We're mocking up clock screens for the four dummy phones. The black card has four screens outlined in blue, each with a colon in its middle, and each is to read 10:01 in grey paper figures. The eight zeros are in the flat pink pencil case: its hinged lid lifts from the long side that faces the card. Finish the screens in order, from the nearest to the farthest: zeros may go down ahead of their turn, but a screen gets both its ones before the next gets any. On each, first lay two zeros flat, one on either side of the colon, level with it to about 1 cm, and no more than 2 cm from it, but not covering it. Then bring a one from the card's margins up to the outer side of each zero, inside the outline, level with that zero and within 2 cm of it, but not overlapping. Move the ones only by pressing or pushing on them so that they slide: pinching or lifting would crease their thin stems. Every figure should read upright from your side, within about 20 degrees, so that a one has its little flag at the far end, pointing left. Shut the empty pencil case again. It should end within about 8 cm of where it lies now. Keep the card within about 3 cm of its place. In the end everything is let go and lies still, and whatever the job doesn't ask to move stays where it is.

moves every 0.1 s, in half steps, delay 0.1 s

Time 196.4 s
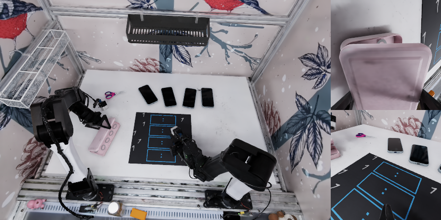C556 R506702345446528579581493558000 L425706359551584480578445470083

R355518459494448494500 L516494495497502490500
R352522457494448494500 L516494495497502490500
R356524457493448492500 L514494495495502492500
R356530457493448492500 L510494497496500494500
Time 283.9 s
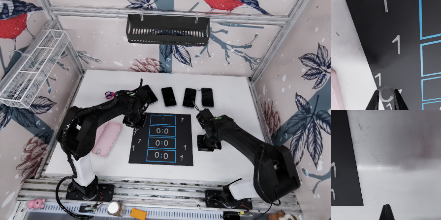C556 R553704322500600501600500500000 L471706364498600504597503475019

L635498560510472499500
L630500554508472499500
L624504549506474502500
L613508542506476504500
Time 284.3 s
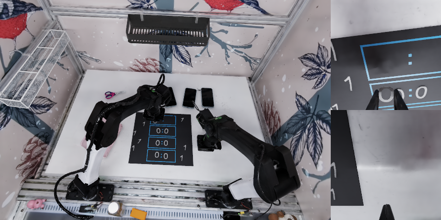C556 R553704322500600501600500500000 L495708375501600510599501484019

L576522524502480506500
L540538505500484506500
L505536492497488508500
L500526494498490506500
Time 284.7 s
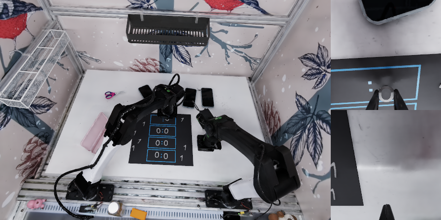C556 R553704322500600501600500500000 L506713379500599511599501490019

L500512496500494504500
L502506498
L502504498
L500504496
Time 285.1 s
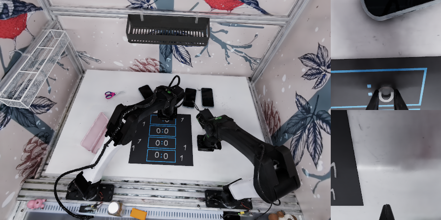C556 R553704322500600501600500500000 L505714378499599510600502491019

L500504496
L500504496
L500504498
L498504498
hold
